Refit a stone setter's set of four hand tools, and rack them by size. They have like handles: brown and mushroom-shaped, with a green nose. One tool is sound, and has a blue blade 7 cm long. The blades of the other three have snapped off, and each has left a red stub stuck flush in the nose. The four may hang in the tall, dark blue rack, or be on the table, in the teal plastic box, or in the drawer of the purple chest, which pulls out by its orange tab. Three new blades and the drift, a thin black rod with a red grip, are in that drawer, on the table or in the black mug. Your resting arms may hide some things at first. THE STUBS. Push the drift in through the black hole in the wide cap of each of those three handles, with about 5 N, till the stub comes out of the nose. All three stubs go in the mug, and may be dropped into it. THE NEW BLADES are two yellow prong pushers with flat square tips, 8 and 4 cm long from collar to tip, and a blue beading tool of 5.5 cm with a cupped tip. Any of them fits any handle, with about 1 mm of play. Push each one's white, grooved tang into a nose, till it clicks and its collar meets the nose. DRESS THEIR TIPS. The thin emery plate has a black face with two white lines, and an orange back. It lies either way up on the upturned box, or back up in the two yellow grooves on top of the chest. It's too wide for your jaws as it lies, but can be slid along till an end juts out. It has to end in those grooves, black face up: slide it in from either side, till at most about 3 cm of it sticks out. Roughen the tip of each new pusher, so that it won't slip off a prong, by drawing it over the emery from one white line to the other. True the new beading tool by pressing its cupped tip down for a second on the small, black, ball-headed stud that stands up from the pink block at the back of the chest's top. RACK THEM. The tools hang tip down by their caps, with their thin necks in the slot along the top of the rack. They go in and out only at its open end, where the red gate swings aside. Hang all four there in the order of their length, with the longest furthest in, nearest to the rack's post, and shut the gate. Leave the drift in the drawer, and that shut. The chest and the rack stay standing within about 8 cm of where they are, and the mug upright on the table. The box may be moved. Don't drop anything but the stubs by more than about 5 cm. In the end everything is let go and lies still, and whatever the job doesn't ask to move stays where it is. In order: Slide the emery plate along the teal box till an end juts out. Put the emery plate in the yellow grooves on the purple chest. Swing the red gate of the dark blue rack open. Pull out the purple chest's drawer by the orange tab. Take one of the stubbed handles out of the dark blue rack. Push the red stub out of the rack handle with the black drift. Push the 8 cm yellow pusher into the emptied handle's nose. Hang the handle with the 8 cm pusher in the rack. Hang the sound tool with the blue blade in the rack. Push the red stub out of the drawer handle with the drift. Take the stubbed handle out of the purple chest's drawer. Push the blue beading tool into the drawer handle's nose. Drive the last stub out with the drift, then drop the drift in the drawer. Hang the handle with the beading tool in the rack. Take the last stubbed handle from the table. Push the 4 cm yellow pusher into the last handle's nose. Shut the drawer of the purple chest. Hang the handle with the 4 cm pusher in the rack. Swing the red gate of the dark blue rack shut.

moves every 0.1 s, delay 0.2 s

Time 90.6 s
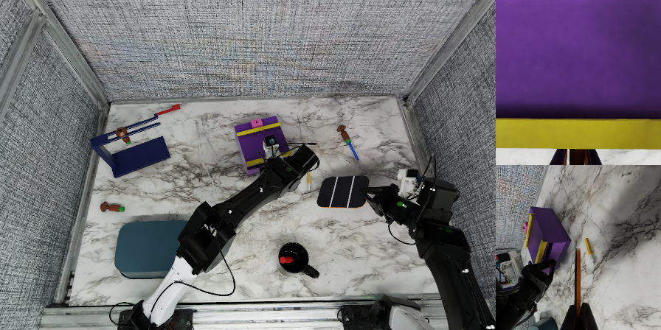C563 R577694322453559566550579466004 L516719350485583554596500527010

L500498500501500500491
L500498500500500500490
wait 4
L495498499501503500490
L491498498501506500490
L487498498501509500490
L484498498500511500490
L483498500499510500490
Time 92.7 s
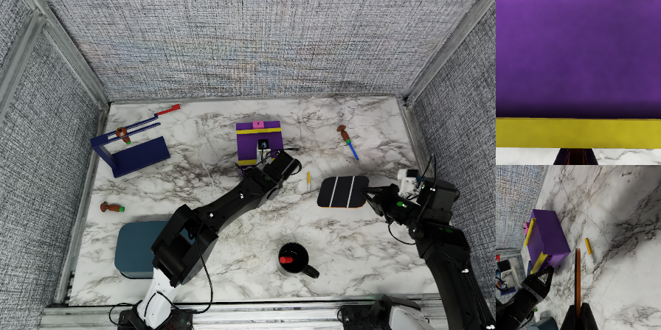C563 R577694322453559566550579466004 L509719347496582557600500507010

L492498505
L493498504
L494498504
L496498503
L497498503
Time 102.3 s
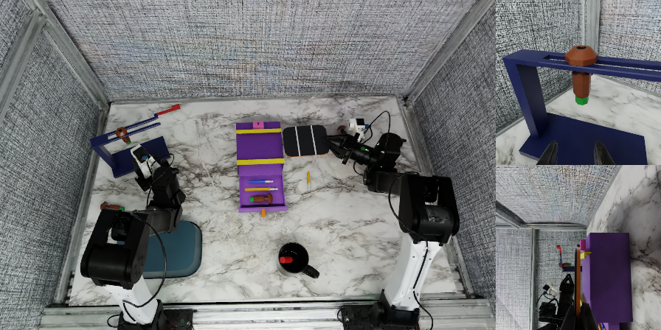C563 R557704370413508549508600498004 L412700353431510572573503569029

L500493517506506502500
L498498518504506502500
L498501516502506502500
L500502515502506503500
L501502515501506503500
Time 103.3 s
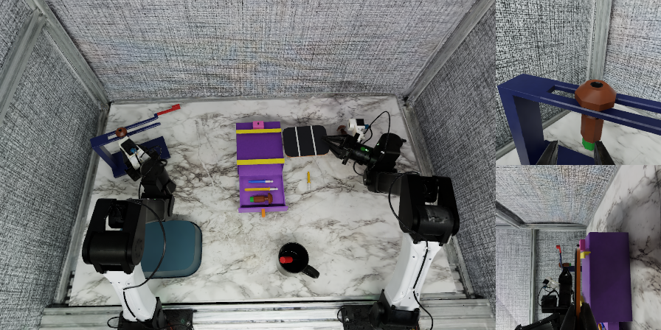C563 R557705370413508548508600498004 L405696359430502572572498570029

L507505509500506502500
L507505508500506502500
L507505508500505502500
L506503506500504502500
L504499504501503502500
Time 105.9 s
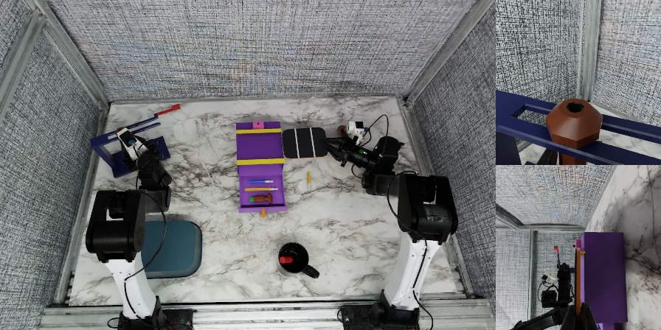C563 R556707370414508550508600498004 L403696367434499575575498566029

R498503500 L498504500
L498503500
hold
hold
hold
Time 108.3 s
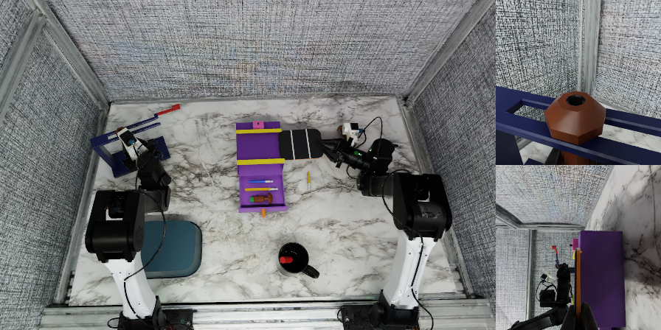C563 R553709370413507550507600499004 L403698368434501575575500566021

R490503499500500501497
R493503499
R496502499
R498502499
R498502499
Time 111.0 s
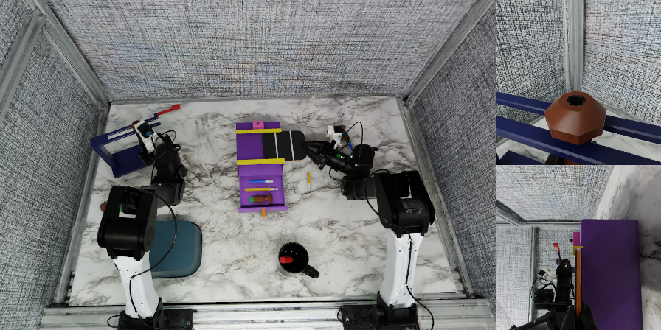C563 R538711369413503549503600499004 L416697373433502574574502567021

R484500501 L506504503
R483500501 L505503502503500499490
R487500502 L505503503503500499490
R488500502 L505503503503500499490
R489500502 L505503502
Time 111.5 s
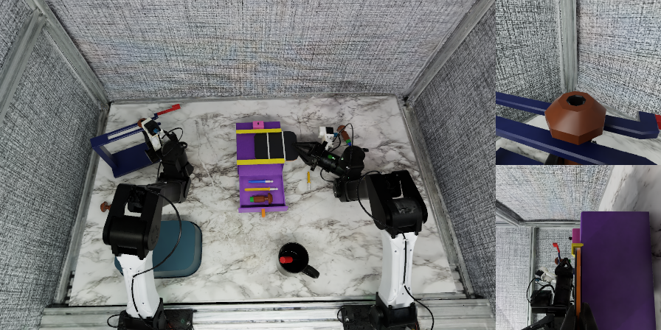C563 R533711368413502550502600499004 L418697375433502574574502567021

R488500502 L503503501
R488499502 L502502500
R487499502500499500497 L501502499
R489500502
R492499502
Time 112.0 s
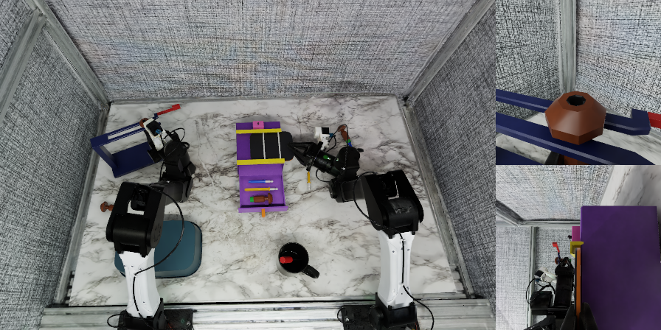C563 R530711368414502550501600499004 L420697375433500574574500567021

R495499502 L500502499
R496499502 L500502499
R496499502 L500503499
R496499502 L500502499
R497499502 L500503499
L500502499
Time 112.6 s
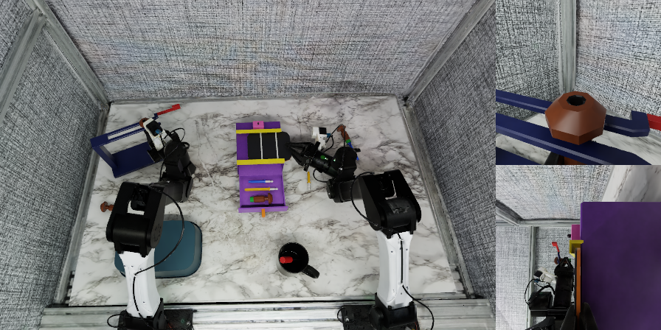C563 R528711368413502550501600499004 L420697375433500574574499567021

L499502499
L499502499
L499502499
L499502499
L499502500
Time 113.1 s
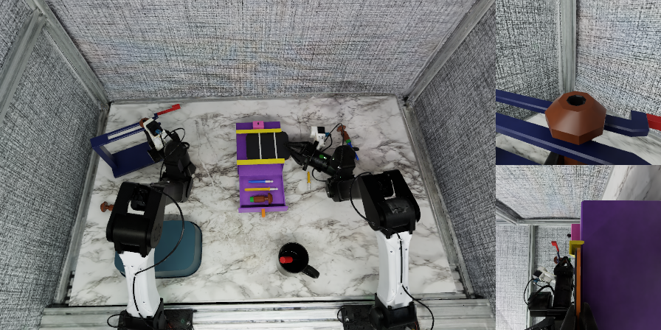C563 R527711368413502549502600499004 L420697375433500574574499567021

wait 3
R501500500500500501540 L511501505
R501500500499500501540 L523501510
R515499493500500501532 L532500514500501500490
R528495487500501501507 L534497515
R531494483 L526498511
R526472488503501501500 L520498510
R513446493507500501500 L518498510
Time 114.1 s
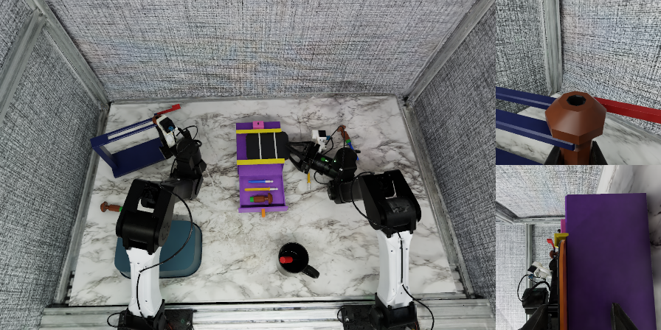C563 R532717365413506549503600492048 L431698380436501577577499564021

R506429495508499501500 L520497510
R502443495506499501500 L514497507
R497454493506499497500 L507496503
R491464491505498493500 L500497501
R491466491505498492500 L498496501
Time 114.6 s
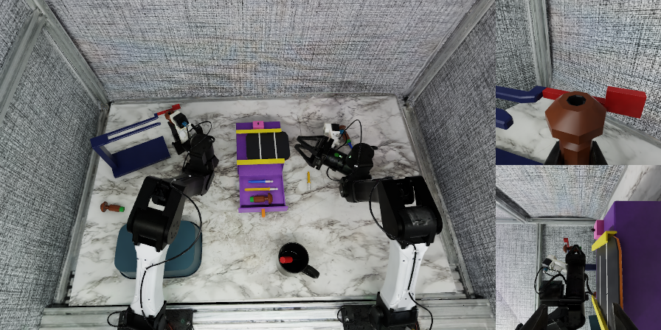C563 R536700365413502549502600500048 L438699383436501577577500564021

R484469489510497487493 L498496502
R479479488513496483493 L498496502
R477488487515496480500 L499496502
R477490487517495478500 L499497501
R481490485519495477500
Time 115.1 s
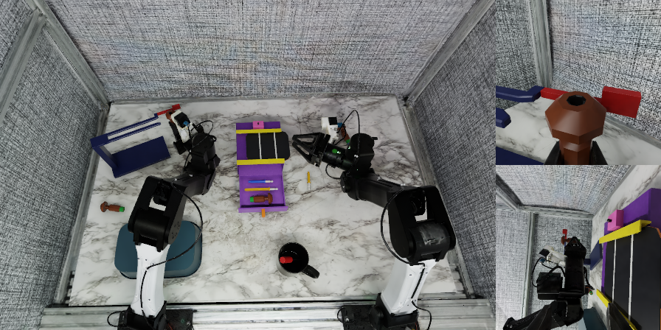C563 R529694360411512544517598508042 L438698383435501576576500565021

R483488484520494477500
R486488481520493478500
R487488479520492478500
R488488475520491478500
R489488473520490478500
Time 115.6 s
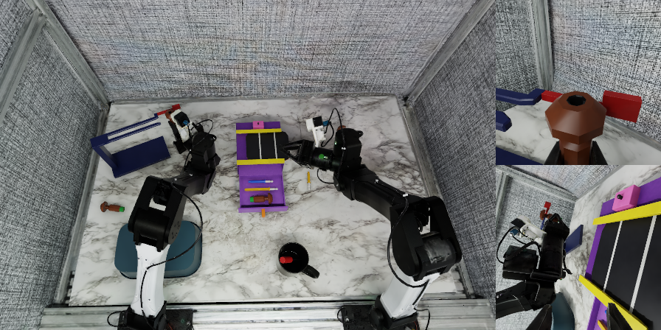C563 R522695353412528538540587529042 L438698383434500575575500566021

R491487471520488479500
R493488470519487480500
R496489468519486480500
R497490466518486481500
R499489464518484481500
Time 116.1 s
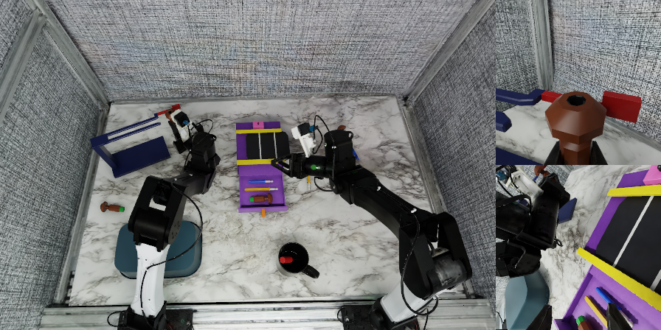C563 R517695342415543530552568552042 L438697383434500575575500566021

R501490463517483482500
R503491461517482483493
R505491459516482483493
R506492457516481484500
R508493456515480484500
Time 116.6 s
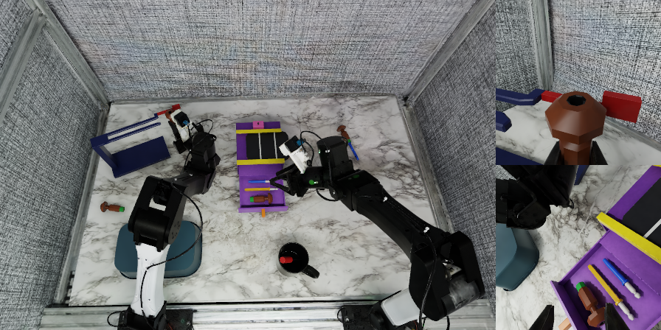C563 R516694328420556520550545574035 L438698383434500575575500566021

R511495455514479485500
R513497454513479485500
R515497453512478485500
R516498451512478486500
R519499450511477486500
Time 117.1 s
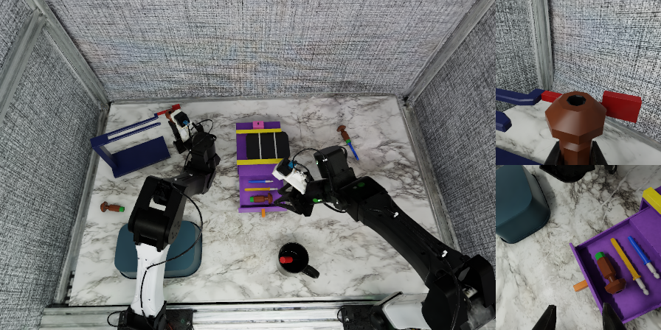C563 R518693313427567510534524591035 L438698383434500575575500566021

R521500450510476487500
R523502448508476487500
R525505447507476487500
R526505446507475487500
R526505447507476487500
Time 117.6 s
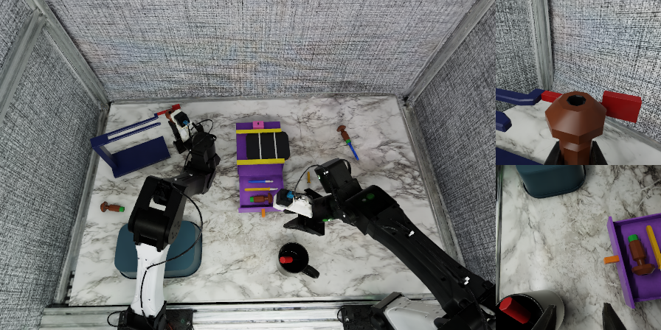C563 R523691298435576499507507599035 L438698383434500575575500566021

R521504460504482490500
R517509464503485491493
R514513468503487492493
R511512472502490493500
R507512480501494495500
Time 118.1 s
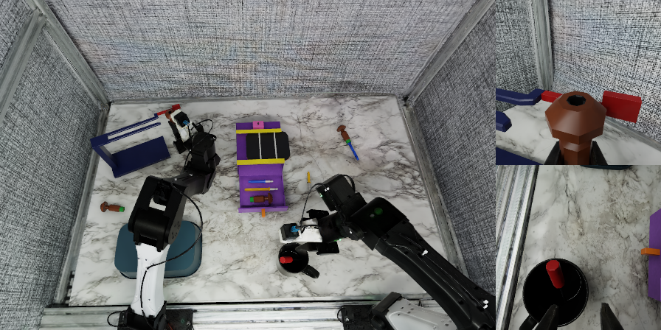C563 R528693284445583490483500598029 L438698383434500575575500566021

R503512489501498497500
R501514491
R499511494
R498509496
R497508496
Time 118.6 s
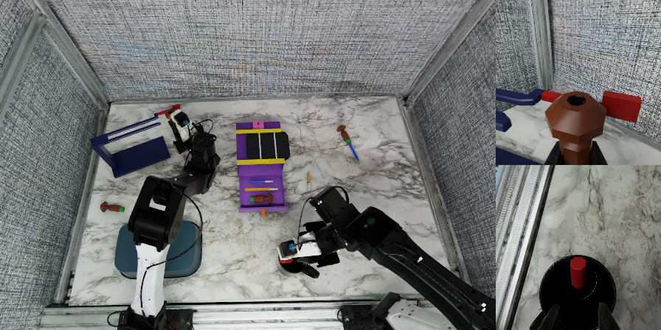C563 R528697280449585488476500597029 L438698383434500575575500566021

R498509496499503500500
R498509496499503499500
R499508497499503499500
R500506497499503499500
R502505497499503499500
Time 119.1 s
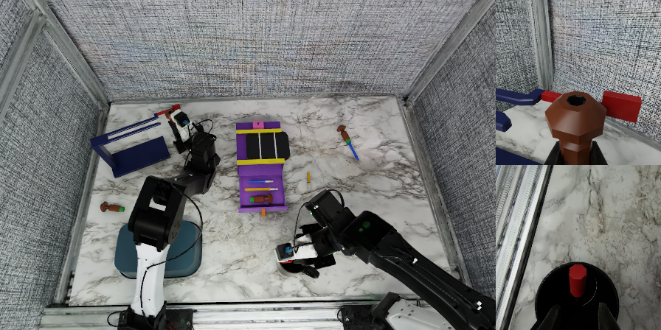C563 R526699279449585489476498597029 L438698383434500575575500566021

R503505496498503499500
R503505496498502499500
R503504495498502499500
R503502496
R502500498
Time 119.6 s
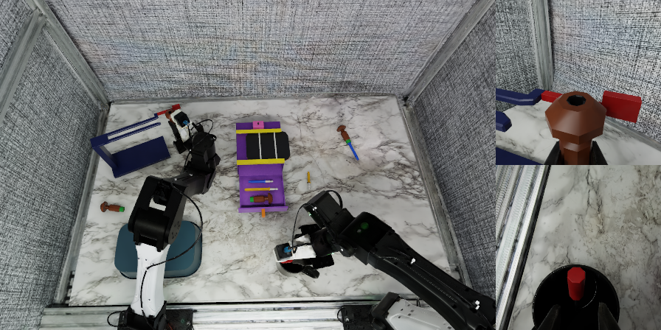C563 R527701279449585489477499597029 L438698383434500575575500566021

R501499499
R501498499
R500498500
hold
hold
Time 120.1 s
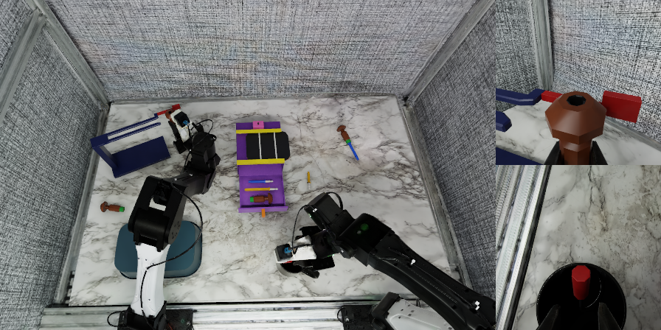C563 R527701278449585489478500598029 L438698383434500575575500566021

hold
R496504499
R493508499
R491511499
R491511500
R491511502
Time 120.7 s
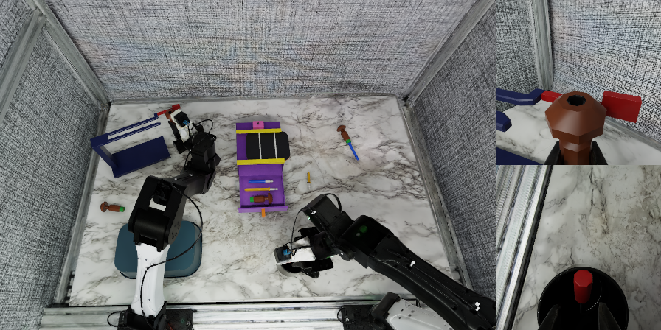C563 R526702277449585489477499597029 L438698383434500575575500566021

R494509502
R494509502
R494509502
R493511501
R494511501
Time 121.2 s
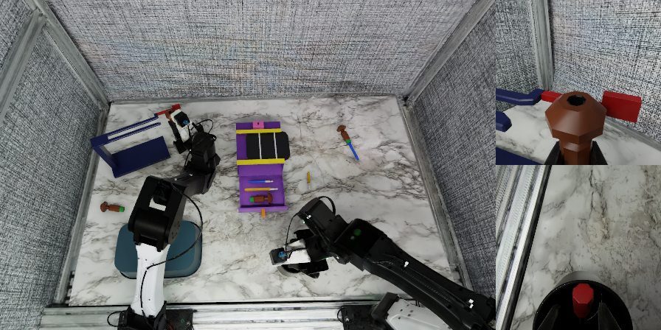C563 R523704277448585489477499597029 L438698383434500575575500566021

R496508501
R497506502
R498505502
R499505502
R499505501
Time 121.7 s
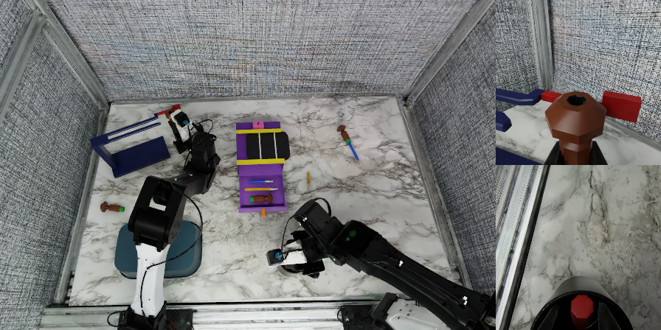C563 R522705277448585489478499597029 L438698383434500575575500566021

R500505501
R500504501
R500502500
hold
hold
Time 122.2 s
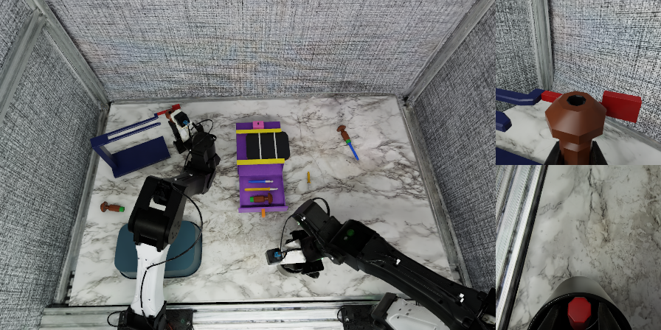C563 R522707278449585489478499598029 L438698383434500575575500566021

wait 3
R500500500500500500471
R500500500500500500471
R500500500500500500486
R500500500500500500486
R500500500500500500486
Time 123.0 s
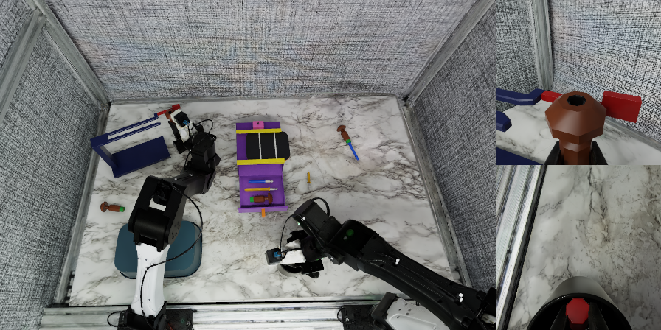C563 R522707278449585489478499598015 L438698383434500575575500566021

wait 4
R497489499 L504495486499503500490
R494478498 L507491472498506499490
R492468498 L509485460498507499490
R493471500 L509474471503506497490
R495472500 L514469472505507496490
R497472498 L515475468504508496490
R494465498 L516480459501509496490
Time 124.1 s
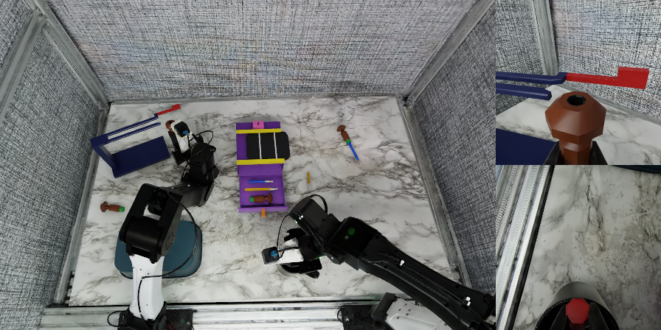C563 R519699277448585489478499597015 L440696373438504579579504562021

R495473499 L512481471503506496490
R497474498 L514481472503506495490
R498474497 L516487469502507496490
R495466498 L519490459500508496490
R496473498 L516489470501506496490
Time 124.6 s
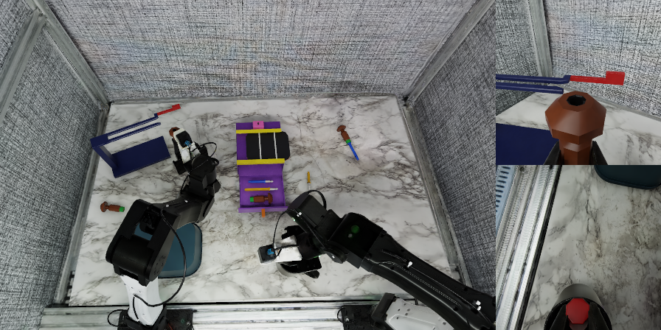C563 R516690276449585488477500597015 L446692360446506584584504554021

R499474499499501500490 L517489472501506496490
R501474499497502499490 L518493469500506496490
R498466501497502501490 L521497461498507497490
R498472501498502502490 L515496470499504497490
R504479503494503504490 L514496471499504497490
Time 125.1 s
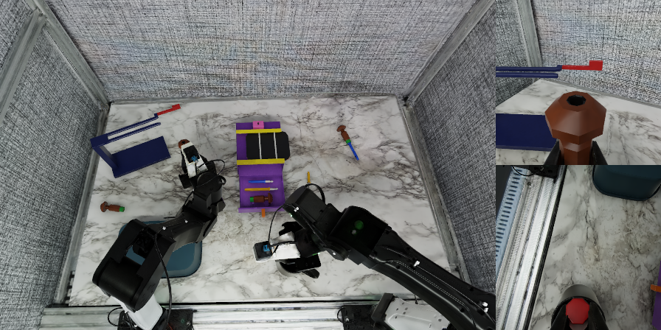C563 R514679277448585489478500598015 L456690348457509590590504543021

R508484504491504507490 L514498469499503497490
R508481508489505510490 L518500461498505497490
R504481505492503509490 L514497470499503497490
R503478503493502511490 L512498470499503497490
R503476504493502513490 L512500469498503497490
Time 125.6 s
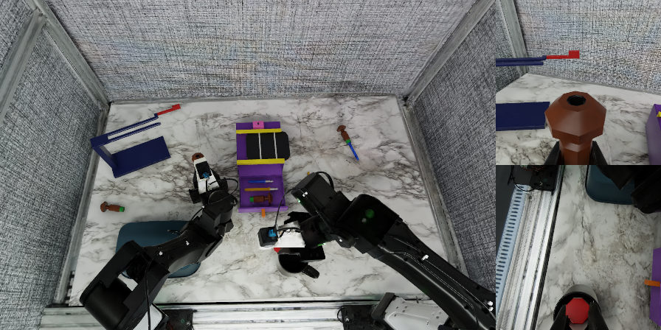C563 R516675280443581486485507599015 L467688337467511594594503533021

R505473508492503515490 L516501462497504498490
R504476505494501512490 L512500470498502498490
R503474503495501513490 L510502471498502498490
R504472504495501515490 L510504469497502499490
R506471507494503517490 L514503463497503498490
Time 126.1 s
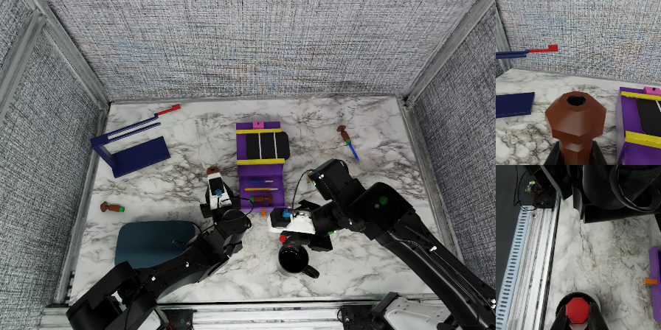C563 R518671284434573483490515598015 L475687327476514596597501525021

R505474505496502514490 L509501471498502498490
R505473503496501514490 L507502472498501498490
R506470503496501515490 L509502471498501499490
R509467506496503517490 L515500465498503498490
R507471504498502514490 L511496474499502497490
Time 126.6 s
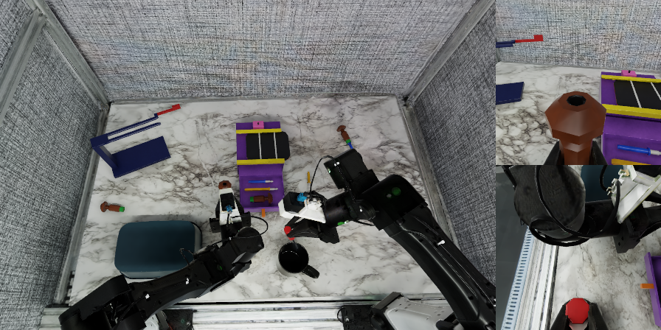C563 R521666288424562482495522597015 L484689316484518597599502516021

R506470503498501515490 L509494476500501497490
R508468503499502516490 L510495474500501497490
R511465507498503518490 L516495468500502497490
R508470504500502515490 L511494475500501497490
R503475498501499511490 L509496477500500498490
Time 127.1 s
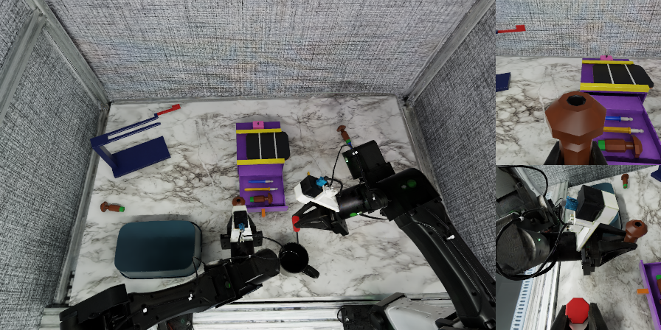C563 R525660293415550485499527596015 L495689304495521598600501505021

R500480494502498508490 L511500475499501499490
R500483495502498506490 L517501470499502500490
R500484495502498505490 L511500477
R500485495503499505490 L510502481501500500490
R500487496502499504490 L512505482501501500490
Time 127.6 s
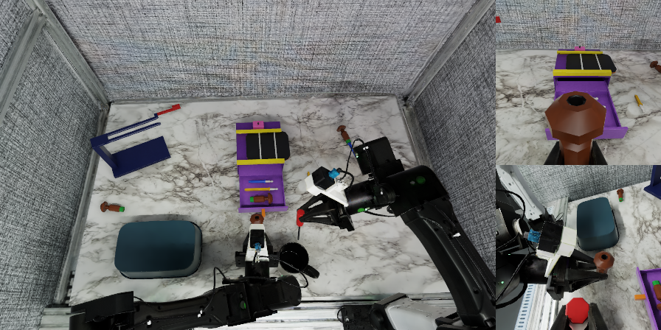C563 R526657293412544485498528596015 L506689293505525597600497496021

R501492497502499503490 L521505478501503500490
R501495498 L515501483
R501498499 L517502486501502499490
L518504489501502499490
L523506488501502499490
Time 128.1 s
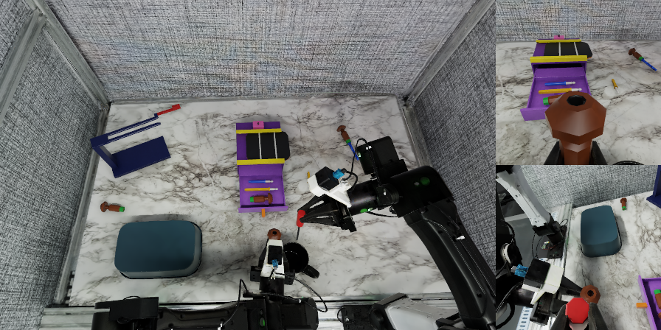C563 R525654292410541484495526596015 L515692286511527596599497490021

L521506488500503499490
L512501492
R500506500 L508503495
R500511499 L507505496501500498490
R501514498 L508508496
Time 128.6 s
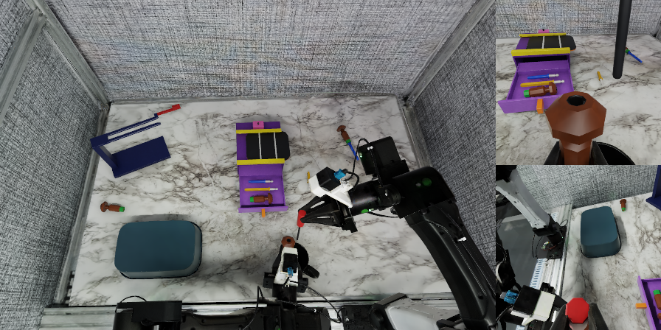C563 R526654292410541484495526596015 L522695283514528595599498486021

R500515498 L506506496501501498490
R500513499499501500490 L505503496
R499512500 L505502497
R499512500 L505504496500501499490
R499512500 L505505497
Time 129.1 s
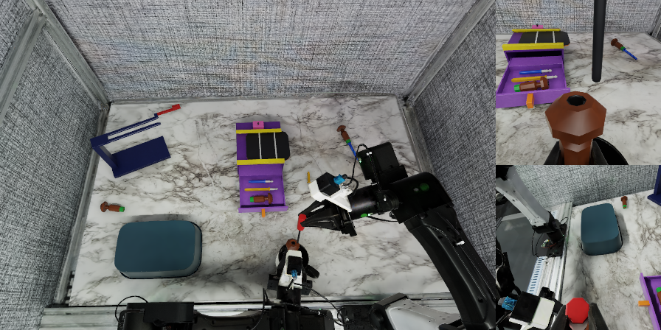C563 R526658291410541484495526596015 L525698282516528595599496485021

R499510500 L504502497
R498507501 L502500498
R498505501 L500498498
R499505501 L499498499
R499505500 L499498499
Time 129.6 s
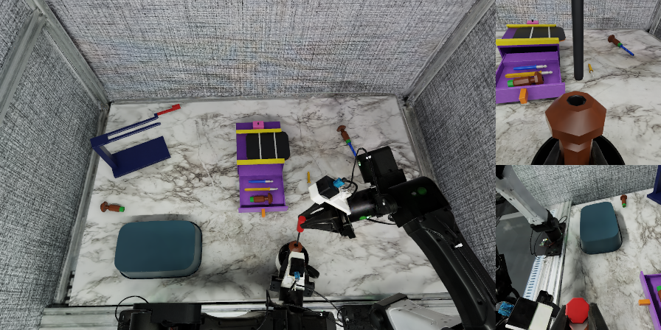C563 R526659291410541485496525597015 L527700281517528594599496484021

R499506500 L499498499
R499505500 L499498499
R499503500 L499498500
L498498500
L498498501
